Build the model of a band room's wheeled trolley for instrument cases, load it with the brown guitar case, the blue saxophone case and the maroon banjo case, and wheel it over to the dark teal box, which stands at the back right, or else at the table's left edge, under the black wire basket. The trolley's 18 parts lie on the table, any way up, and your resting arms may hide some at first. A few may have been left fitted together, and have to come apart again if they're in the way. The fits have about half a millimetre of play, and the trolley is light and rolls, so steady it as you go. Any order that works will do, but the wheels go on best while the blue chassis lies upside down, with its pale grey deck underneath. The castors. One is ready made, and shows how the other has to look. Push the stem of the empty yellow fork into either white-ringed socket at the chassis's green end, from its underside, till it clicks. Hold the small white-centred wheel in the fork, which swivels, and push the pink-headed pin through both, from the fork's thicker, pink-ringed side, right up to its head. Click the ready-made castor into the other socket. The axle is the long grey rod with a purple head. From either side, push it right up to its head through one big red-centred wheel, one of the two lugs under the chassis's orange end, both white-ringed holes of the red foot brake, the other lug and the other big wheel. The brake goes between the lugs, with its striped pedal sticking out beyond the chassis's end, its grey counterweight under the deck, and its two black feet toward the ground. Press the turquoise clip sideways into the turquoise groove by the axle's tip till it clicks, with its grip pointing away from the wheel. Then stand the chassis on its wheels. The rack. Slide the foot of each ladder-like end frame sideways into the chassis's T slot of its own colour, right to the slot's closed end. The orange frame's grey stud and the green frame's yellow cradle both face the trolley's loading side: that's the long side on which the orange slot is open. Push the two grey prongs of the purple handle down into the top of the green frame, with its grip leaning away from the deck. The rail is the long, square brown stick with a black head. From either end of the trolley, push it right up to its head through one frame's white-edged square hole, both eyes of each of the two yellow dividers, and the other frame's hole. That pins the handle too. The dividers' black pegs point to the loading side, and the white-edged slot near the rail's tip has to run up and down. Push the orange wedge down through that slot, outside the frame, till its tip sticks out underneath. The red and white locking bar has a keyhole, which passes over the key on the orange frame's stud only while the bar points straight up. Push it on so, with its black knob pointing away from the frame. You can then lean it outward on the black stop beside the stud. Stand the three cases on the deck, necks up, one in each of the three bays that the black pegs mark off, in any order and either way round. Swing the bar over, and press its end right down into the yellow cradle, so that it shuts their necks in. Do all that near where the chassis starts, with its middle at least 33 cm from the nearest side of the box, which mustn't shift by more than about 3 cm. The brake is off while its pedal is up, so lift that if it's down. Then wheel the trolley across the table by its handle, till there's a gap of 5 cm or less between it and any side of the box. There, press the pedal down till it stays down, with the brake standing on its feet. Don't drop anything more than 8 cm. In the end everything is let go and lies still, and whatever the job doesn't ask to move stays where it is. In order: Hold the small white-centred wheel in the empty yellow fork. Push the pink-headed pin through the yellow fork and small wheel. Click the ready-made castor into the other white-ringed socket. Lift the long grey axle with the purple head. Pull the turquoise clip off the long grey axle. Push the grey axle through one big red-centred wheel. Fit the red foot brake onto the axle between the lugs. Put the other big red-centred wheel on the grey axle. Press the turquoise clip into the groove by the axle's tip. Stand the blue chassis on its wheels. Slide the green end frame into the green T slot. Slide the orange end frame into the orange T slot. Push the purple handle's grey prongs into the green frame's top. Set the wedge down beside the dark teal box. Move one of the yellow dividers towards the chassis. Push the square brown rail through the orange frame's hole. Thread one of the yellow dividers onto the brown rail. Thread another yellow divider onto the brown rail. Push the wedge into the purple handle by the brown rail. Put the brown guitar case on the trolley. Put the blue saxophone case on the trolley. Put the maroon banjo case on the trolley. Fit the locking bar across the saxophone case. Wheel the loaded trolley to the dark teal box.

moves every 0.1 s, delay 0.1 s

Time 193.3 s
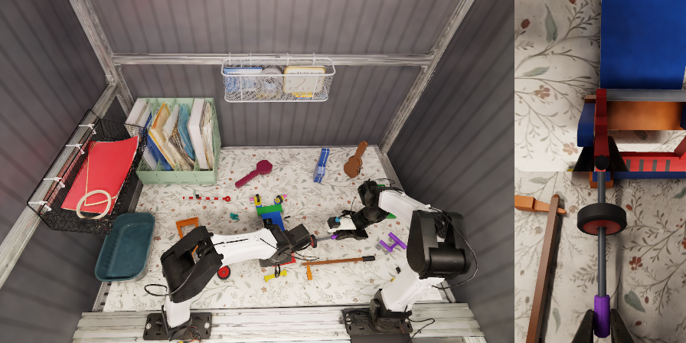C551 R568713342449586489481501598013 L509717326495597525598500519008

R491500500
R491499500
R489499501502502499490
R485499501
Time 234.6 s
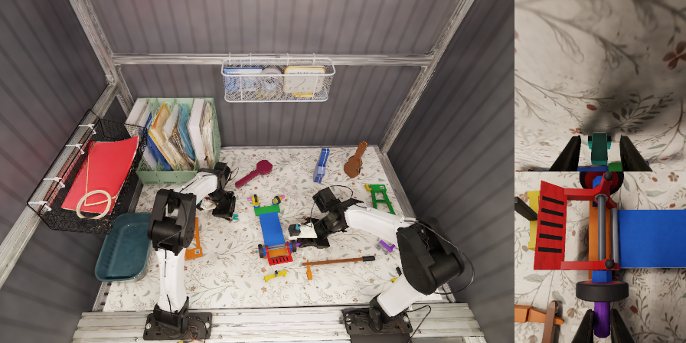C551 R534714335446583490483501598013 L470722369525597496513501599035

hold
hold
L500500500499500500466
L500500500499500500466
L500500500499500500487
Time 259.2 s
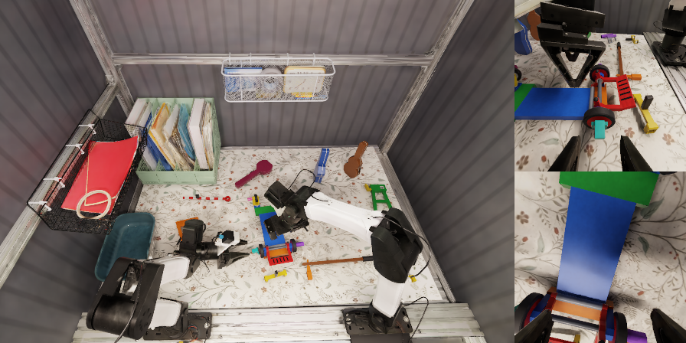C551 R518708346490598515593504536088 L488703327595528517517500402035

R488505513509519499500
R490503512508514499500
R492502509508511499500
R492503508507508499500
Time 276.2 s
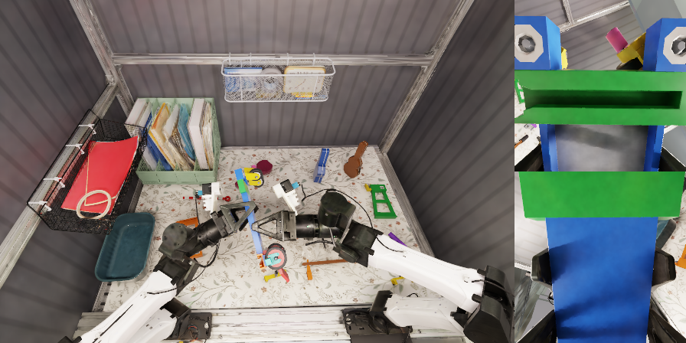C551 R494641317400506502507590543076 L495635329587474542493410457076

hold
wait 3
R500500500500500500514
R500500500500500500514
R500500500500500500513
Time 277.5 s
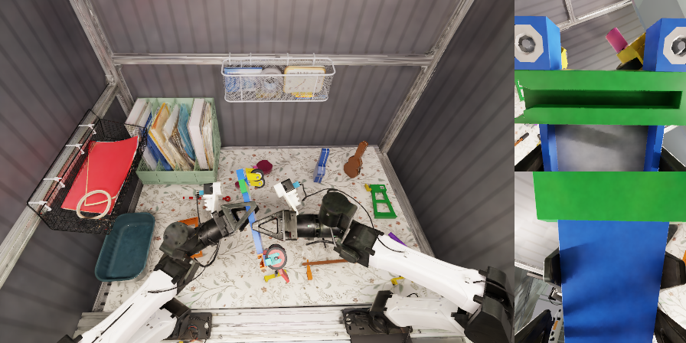C551 R495640317400505502505590544089 L496636328588475540493409459076

R518506495499498498500 L498498500
R515509496498498497500 L498498501
R512521500496499494500 L497495500503498499490
R508531503493500491500 L497493500504498498490
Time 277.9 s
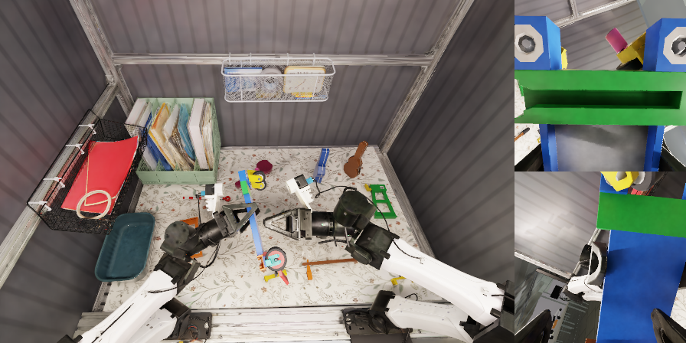C551 R501632315400498502499587549089 L496637329588477540494408461076

R506534503492500490500 L497492499504498498490
R506533503492500490500 L497493499504498498490
R507532503492500490500 L497493499504498499490
R507534503492500490500 L498494499503499499490
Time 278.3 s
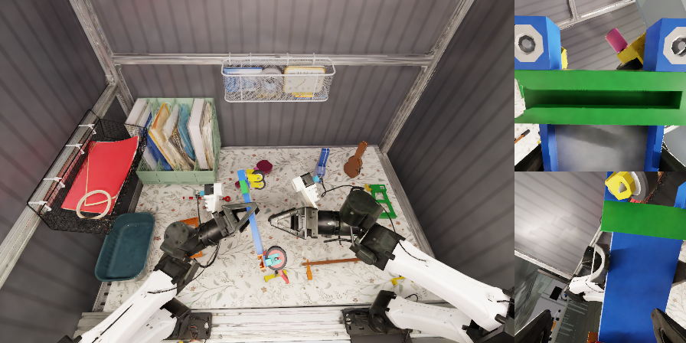C551 R504631316400497503499587550089 L496637329588476542494409460076

R504536502491499490500 L499497499
R501537502491499489500
R498537502491499489500
R498536502491499489500
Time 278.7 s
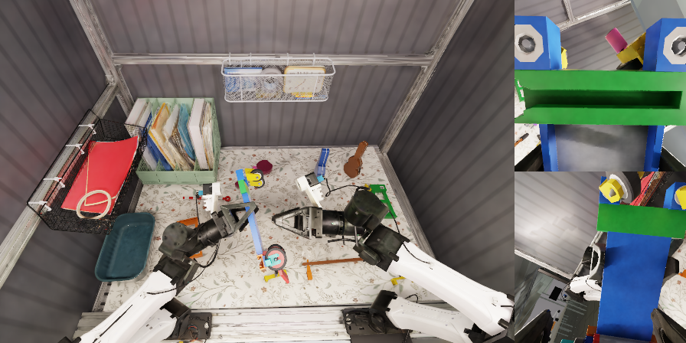C551 R506631316400497503499586551089 L495635329587474541493410458076

R498535503491499489500
R498535503490499489500
R497533503491500490500
R497527502492500492500
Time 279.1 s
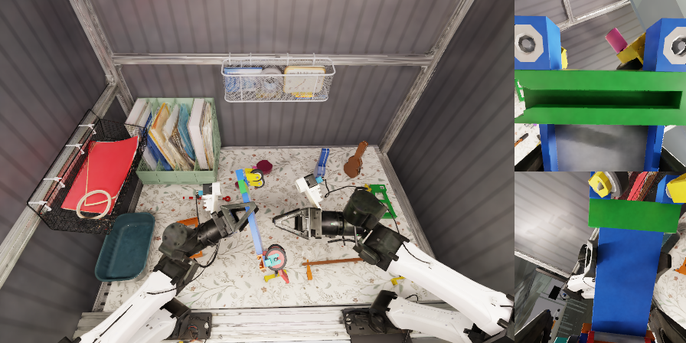C551 R506635316400501503502588548089 L495635329587474541493410458076

R498518501495500495500
R499508500497500497500
hold
hold
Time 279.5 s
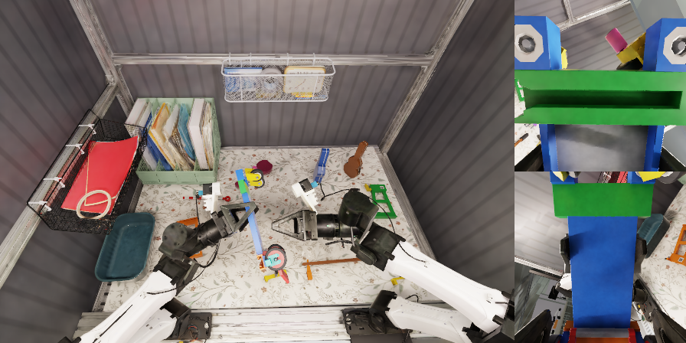C551 R506641316400507502507590543089 L495635329587474541493410458076

R500497500
R500496501
R500496501
R500496500
R500496500
R500496500
R500496500
R500496500
R500496500 L493502495496506502490
R500496500 L485504490493511504490
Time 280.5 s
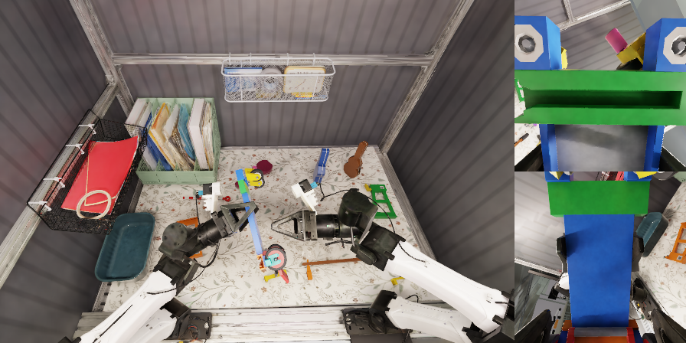C551 R506641316400507502507590543089 L495636329587475541494410458076

R500497500 L474502495492507504490
L470498499492503504490
L469496504492500504490
L481496502493501503490
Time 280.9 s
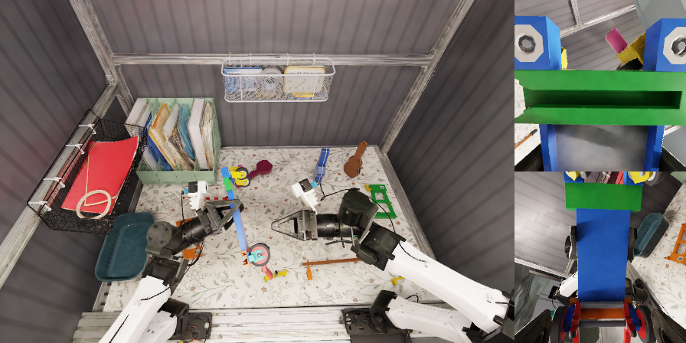C551 R506640317400507502507590543089 L482636332586480546499407462076

L484495510492498503490
L485495517491495503490
L485495519492493502490
L489502530490490504490
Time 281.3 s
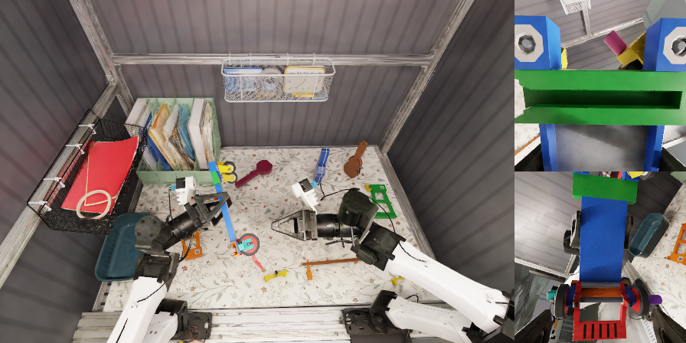C551 R506640317400507502507590543089 L477635336584484552503406467076

L497510535488490506490
L499510531489492505490
L501515533488491508490
L503518532488491510490
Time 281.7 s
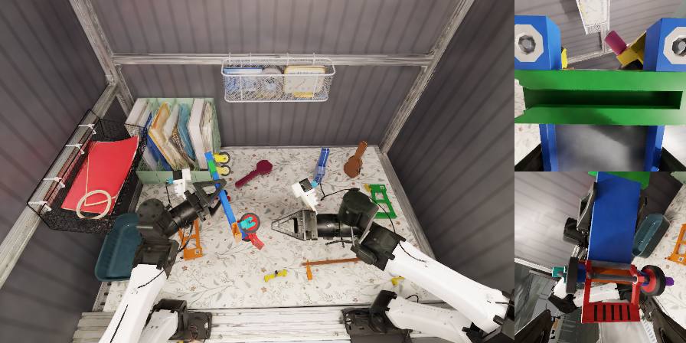C551 R506640317400506502507590543089 L474639347577495563511403480076

L505512526491494510490
L506518526490494512490
L507523525489494515490
L508516518492497512490
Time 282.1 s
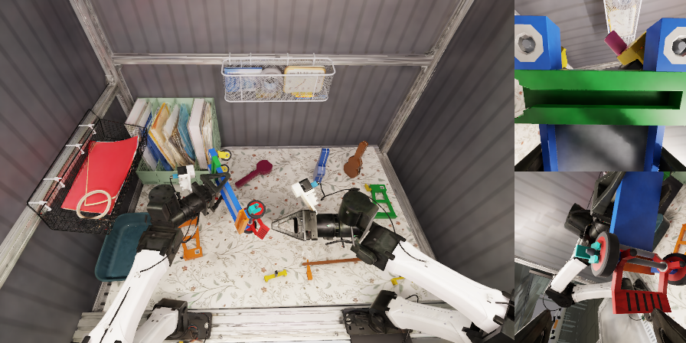C551 R506640317400506502507590543089 L475645355572510569521403491076

L508519517492498514490
L507521516491498516490
L510524516490500518490
L510528514490501520490
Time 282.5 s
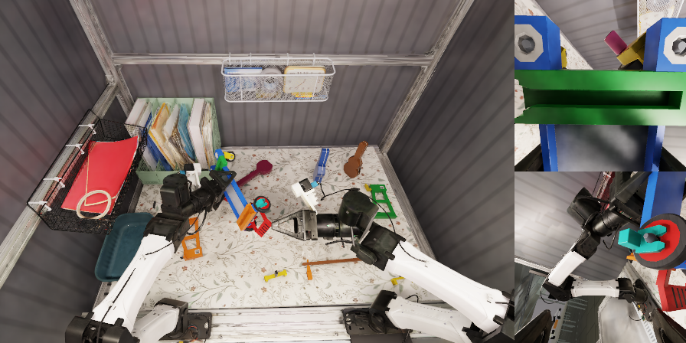C551 R506640317400506502507590543089 L477654362566528570536407504076

L509531509489502521490
L508532506489503522490
L508531502489504523490
L507531500489505524490
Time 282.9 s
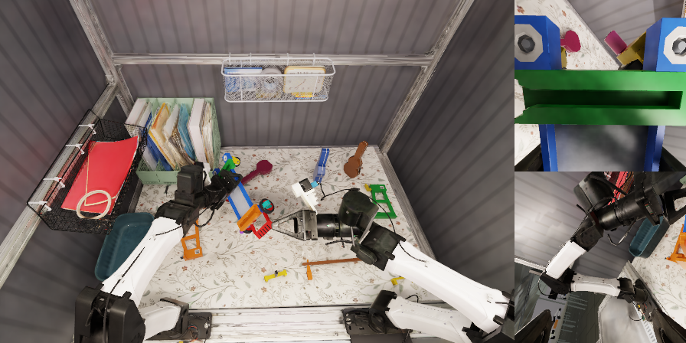C551 R506640317400506502507590543089 L478665366557550566555418515076

L506531497489507524490
L505531495489508524490
L503530492488509524490
L503529489488510524490
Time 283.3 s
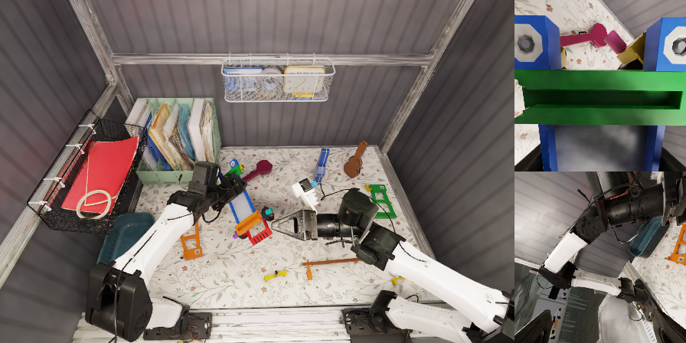C551 R506640317400506502507590543089 L479675368544568558574435520076

L502527487487511524490
L501527485487511524490
L506527488485510524490
L512528490484509524490
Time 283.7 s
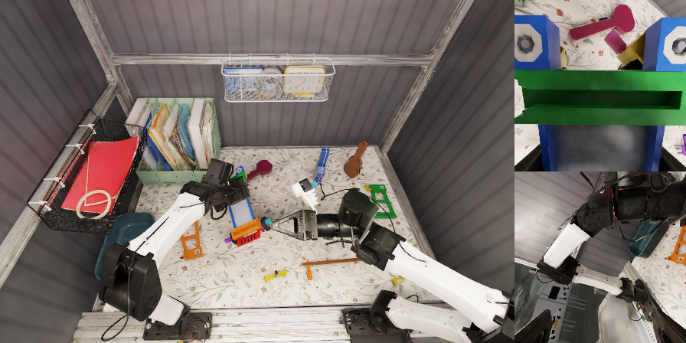C551 R506640317400506502507590543089 L480684367528584547589459518076

L522529493484508523490
L527531494485507522490
L522527491486506519490
L521526491488505517490
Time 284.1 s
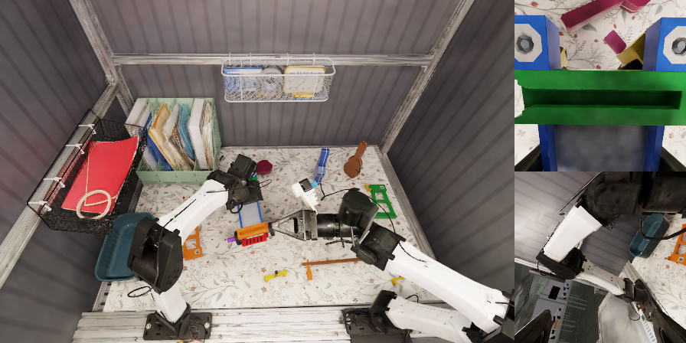C551 R506640317400506502507590543089 L491692370515592537597479513076

L521525491490504515490
L524526492491504515490
L518521489491503512490
L514522487492503510490
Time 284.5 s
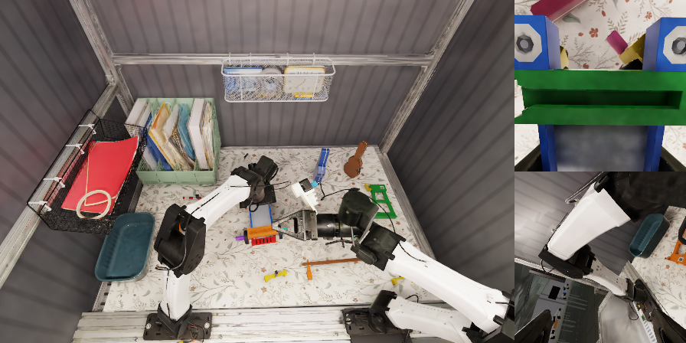C551 R506640317400506502507590543089 L501699372507594533599489508076

L508521486492502509490
L507521488493502509490
L507520490493502509490
L504516488494502508490
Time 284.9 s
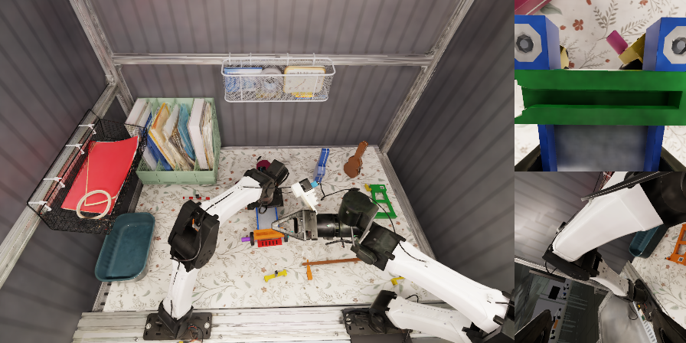C551 R506640317400506502507590543089 L505704372504595532600494507076

L501514486493501507490
L496513485493501506490
L494514485493500506490
L494516485493500506490
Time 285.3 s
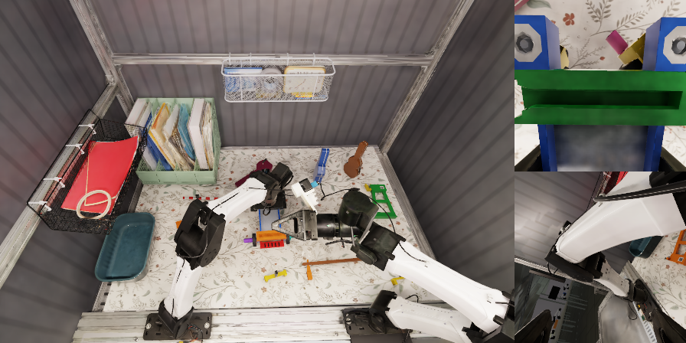C551 R506640317400506502507590543089 L507706372503595532600495506076

L494519484493501506490
L493522482492501507490
L492523481491501508490
L492521481491501508490
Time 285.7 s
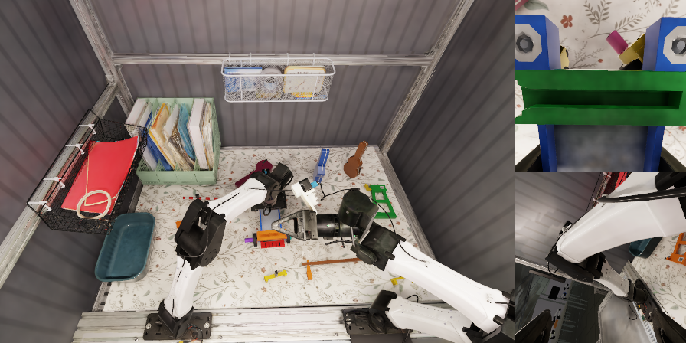C551 R506640317400506502507590543089 L508707372504594533600494506076

L492518481491501507490
L492515481492501507490
L492514481492501507490
L492514481492501507490
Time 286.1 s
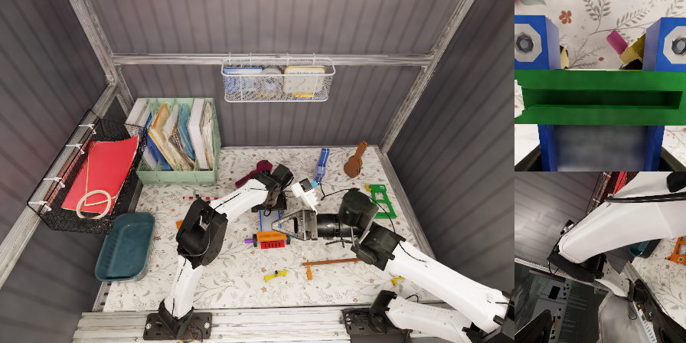C551 R506640317400506502507590543089 L508709372503595532600495506076

L492514481492501507490
L491514482492501507490
L490512484493500506490
L491507488494500504490
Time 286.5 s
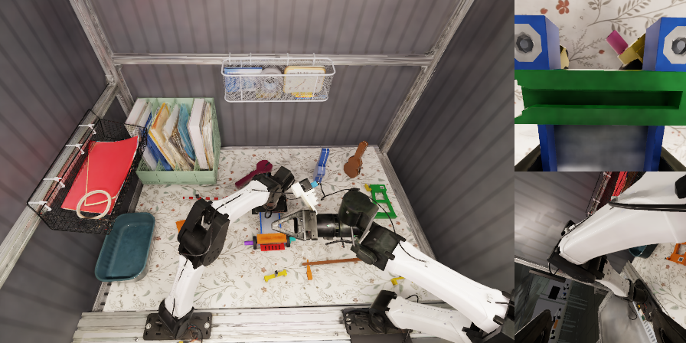C551 R506640317400506502507590543089 L507712369500596528600499505076

L493502493496500503490
L497499497
hold
L501498502
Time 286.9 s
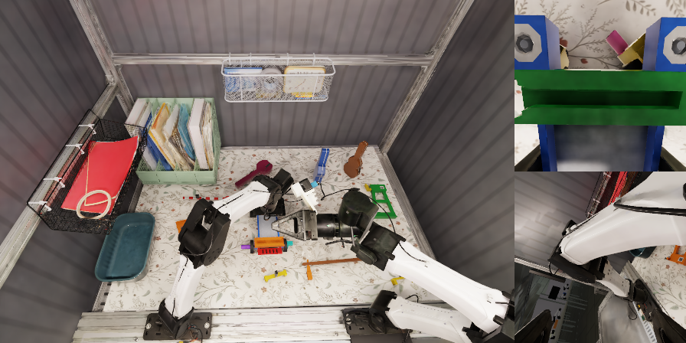C551 R506640317400506502507590543089 L505713367497597525600502505076

L502497503
L502496504
L503496504
L503497503
L502498502
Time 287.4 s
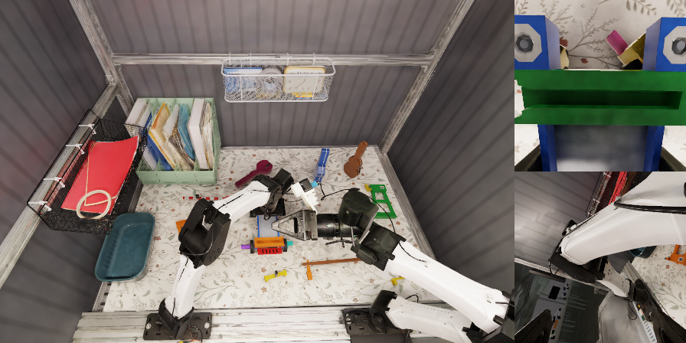C551 R506640317400506502507590543089 L506712367497597525600502505076

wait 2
L502502502502500499490
L504503504503500498490
L503506503
L500509501501499500490
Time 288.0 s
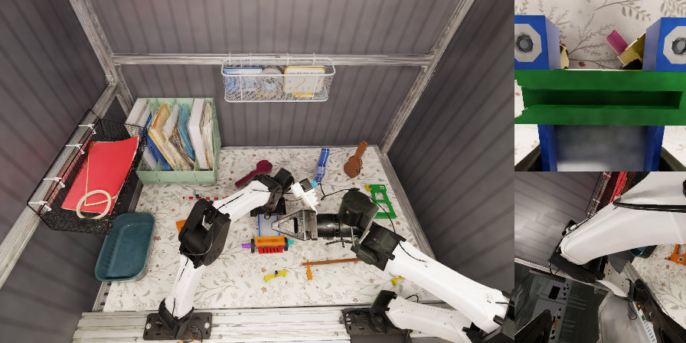C551 R506640317400506502507590543089 L507712369499596527600500505076

L497511497
L496510496
L496510496
L497508497
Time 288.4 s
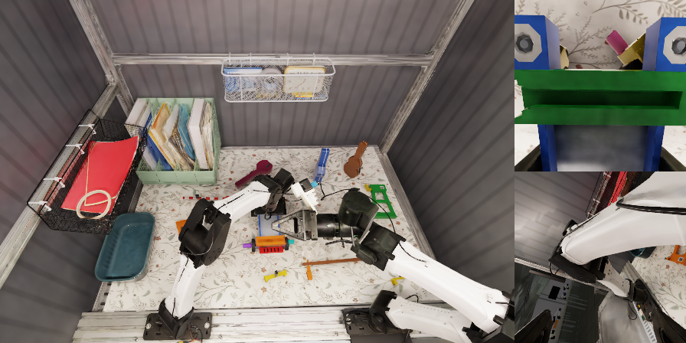C551 R506640317400506502507590543089 L507713368499596527600500505076

L497507497
L497507498
L497507497
L498506498
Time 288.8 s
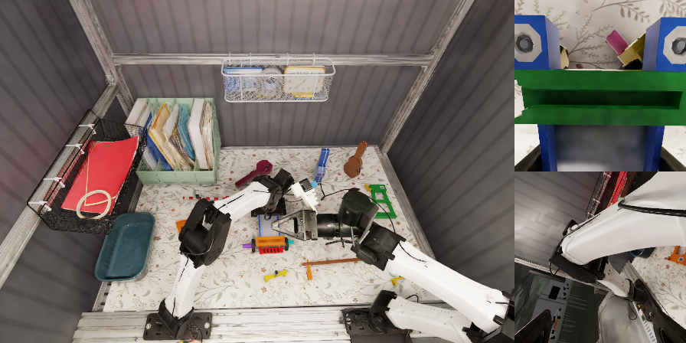C551 R506640317400506502507590543089 L506713368499596526600500505076

L498505498
L498503499
L499502499
L499502498
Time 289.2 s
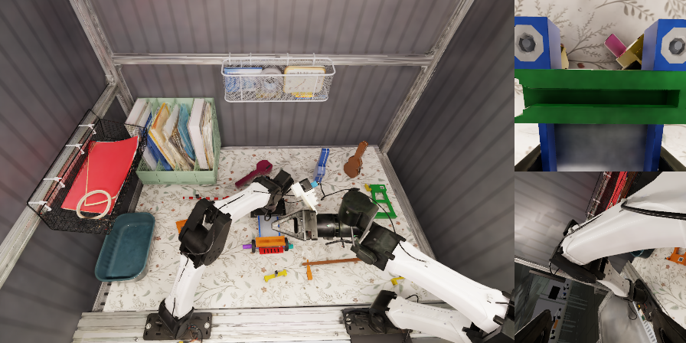C551 R506640317400506502507590543089 L506714368498596527600500506076

L499502498
L499502498
L499502498
L499502498
L499502498
L499502498
L499502498
R508511506497503497500 L499502498499501501514
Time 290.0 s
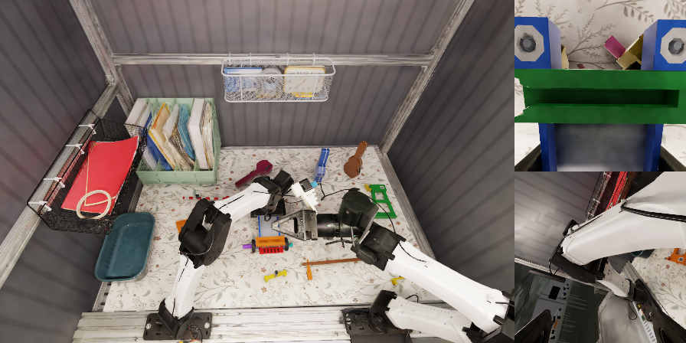C551 R506640317400506502507590543089 L506714368498596527600500506076

R517521512493507493500 L499502498499501500514
R527529517490511491460 L499502498499501500513
R532537517488513489460 L501498501
R530541515488512489463 L503495503
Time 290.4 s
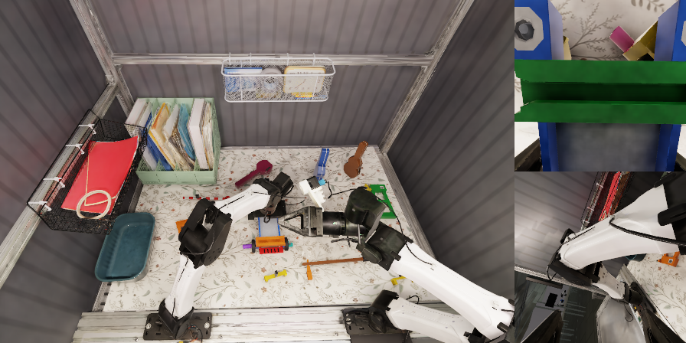C551 R512642321401510512514591539050 L505716367497597526600502506088

R529542517487513489483 L503495503
R530543520486514489491 L503495503
R526539518488513490500 L503495503
R524538522488515490500 L501488499499499500500
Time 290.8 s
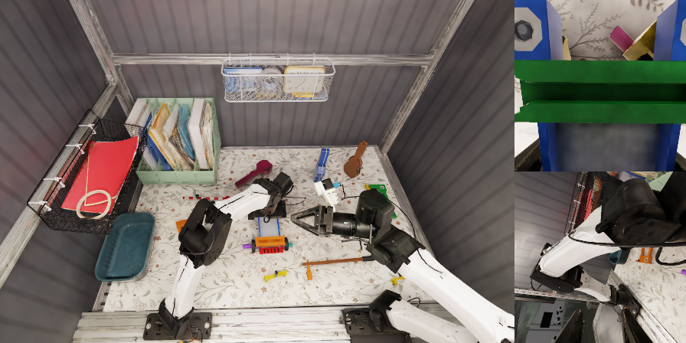C551 R522649327405519524525593527033 L505716367497597526600502505088

R524536526488516490500 L498482496498499501500
R520532524489514492500 L496483494498499501500
R519532529488515491500 L497478493499499501500
R518531532487515491500 L500469495500499499500
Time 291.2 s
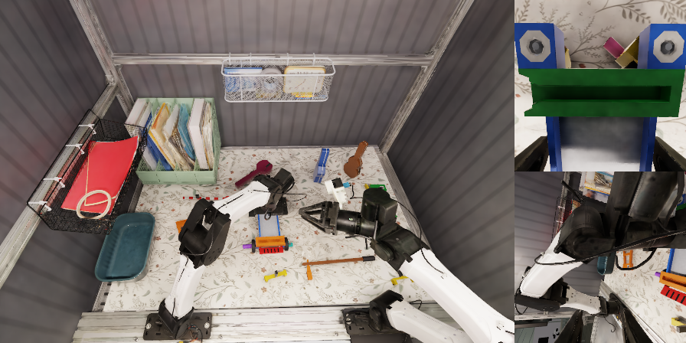C551 R528655334410526536534593516033 L505712367497597525600502505088

R516527531488514492500 L503464499502499497500
R519522533490515492500 L503470499503499497500
R520520533490515492500 L500481496
R519519530491514493500 L498489495
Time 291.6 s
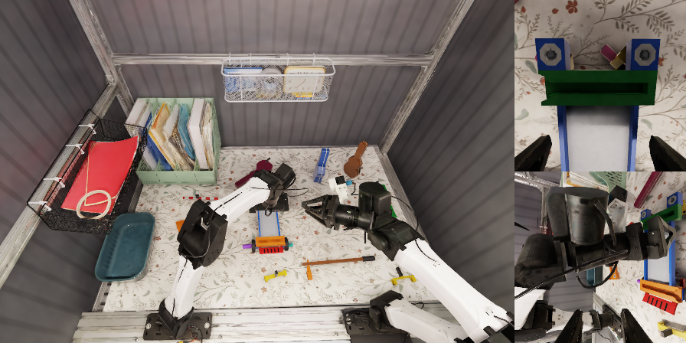C551 R532660343417536544541591503033 L507706369499596528600500505088

R522522531489515492500 L498493496
R525525531488516492500 L499493496
R524522528489514493500 L499492497
R526525527489515492500 L499493497
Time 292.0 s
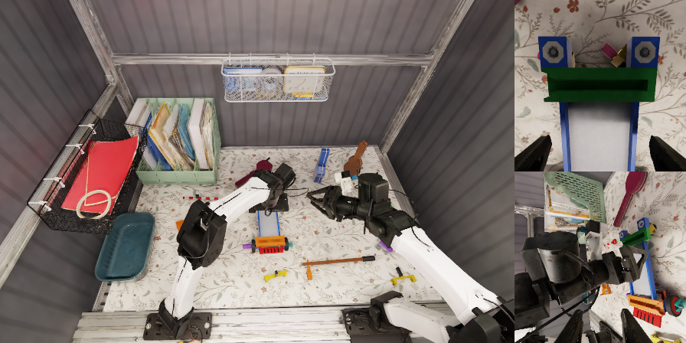C551 R539665355428545553547588488033 L506705368498596527600500505088

R528526526488515492500 L499494498
R526524524489514492500 L500497498
R529526524488515492500
R532528523488515492500 L499503499
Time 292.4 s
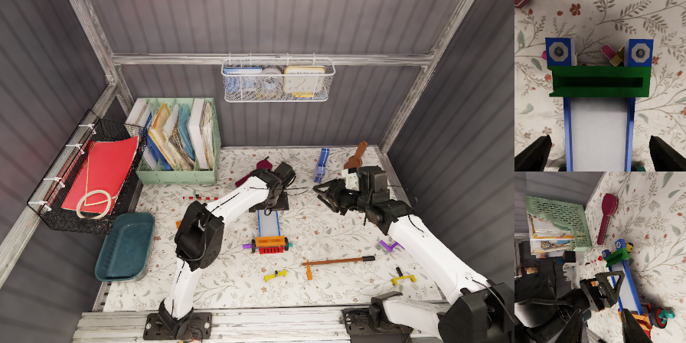C551 R546669362438553557549584476033 L507702368499596528600499506088

R531527521489514493500 L499503499
R533529520488515492500 L499503500
R534529518487515492500 L499503500
R532527516488514493500 L499503500
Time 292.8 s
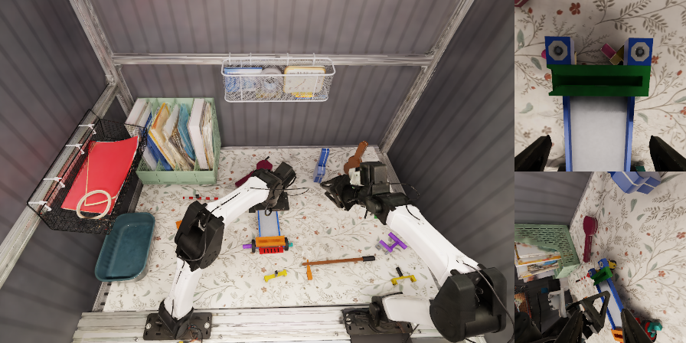C551 R556676370451563560550577461033 L507702367499596528600499506088

R536529515487515492500 L499503500
R538531513486515492500 L499503500
R536529511487514492500 L499503500
R538531509486514492500 L499502500
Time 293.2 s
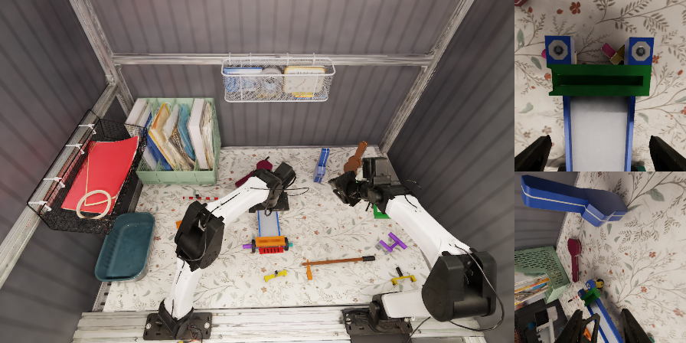C551 R566681377464571560548570447033 L507703367499596528600499506088

R539532507485514492500 L499502500
R538531506486514493500
R540532504485514492500
R541533501485514492500
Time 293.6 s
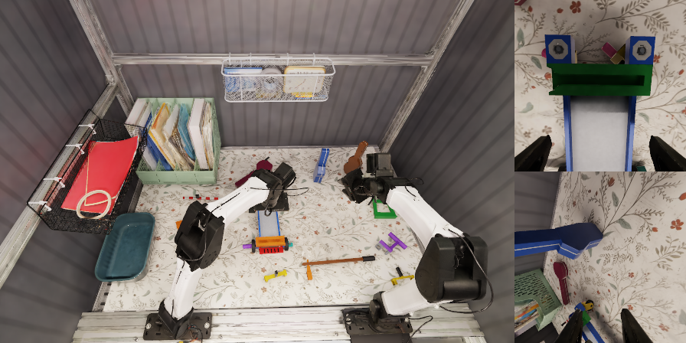C551 R577687381476578557545561435033 L506703367499596528600499506088

R540531500485513493500
R542533497484514493500
R542534494483514493500
R540533493484514493500
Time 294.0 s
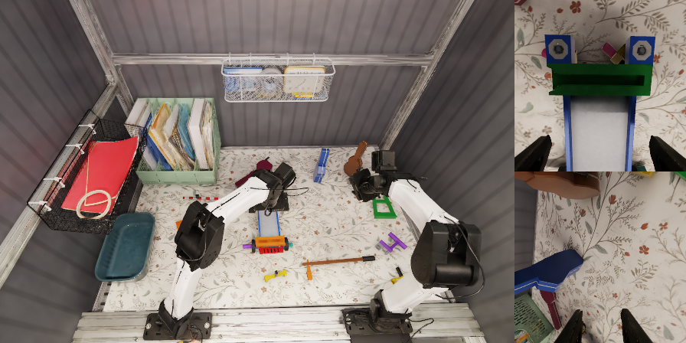C551 R589694383487585551539552424033 L506703367499596528600499506088

R541534490482515492500
R543534488480516492500
R537529487482514493500
R537528485480515493500
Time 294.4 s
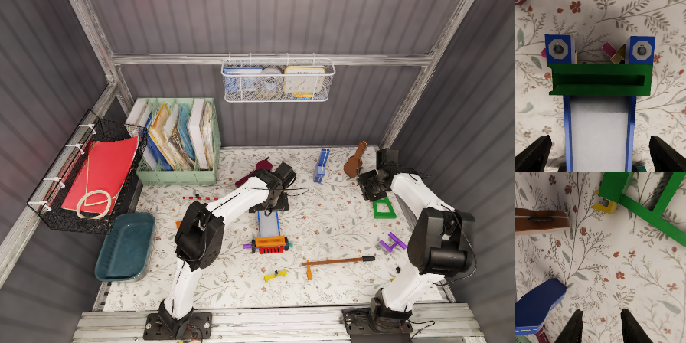C551 R601700385499591542530540414033 L506703367499596528600499506088

R537528483477517493500
R538525487476519492500
R538525485474519491500
R526522480478514493500
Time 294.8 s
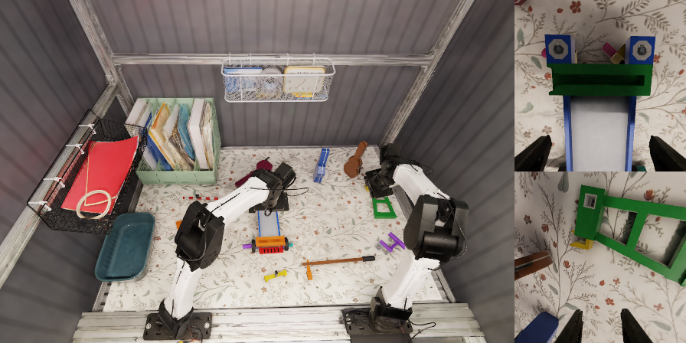C551 R611704387510595528518526405033 L506703367499596528600499506088

R523520477479513493500
R521518476480512493500
R522517480480512492500
R520518482482511493500
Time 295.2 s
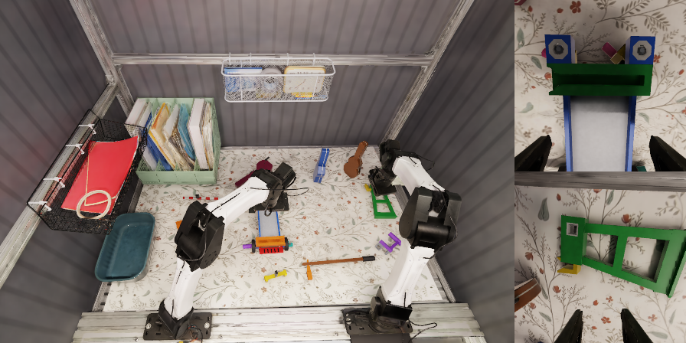C551 R617705388518597518509516402033 L506703367499596528600499506088

R517518481484509494500
R514516482486507496500
R513515484487506496500
R512515486488505496500
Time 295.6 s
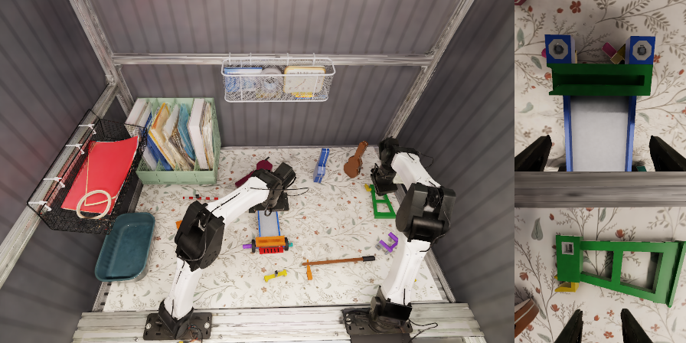C551 R621706388522597511504511401033 L506703367499596528600499506088

R512516486488505496500
R510516485488504497500
R508515484489504497500
R506514482489503498500
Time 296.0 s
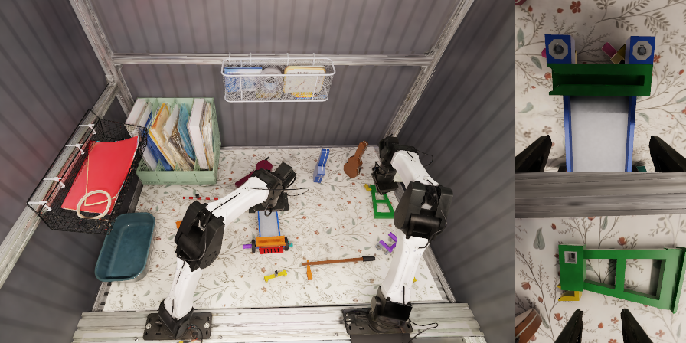C551 R622707390524597509502509400033 L506703367499596528600499506088

R505513482490503498500
R505513482490502498500
R505513483490502498500
R504512485491502499500
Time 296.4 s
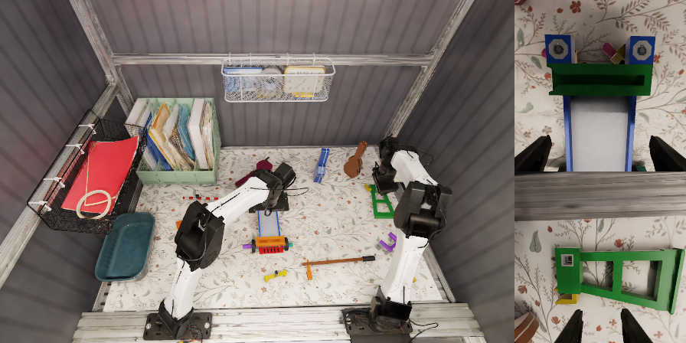C551 R623708388525597506500506400033 L506703367499596528600499506088

R502509489494501499500
R501503494497501500500
R500499498
hold
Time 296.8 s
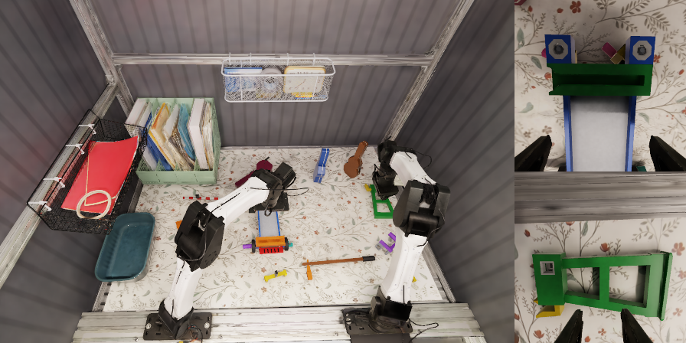C551 R624711385526597500499500400033 L506703367499596528600499506088

hold
hold
hold
R502505504503500499500
R504510508504500499500
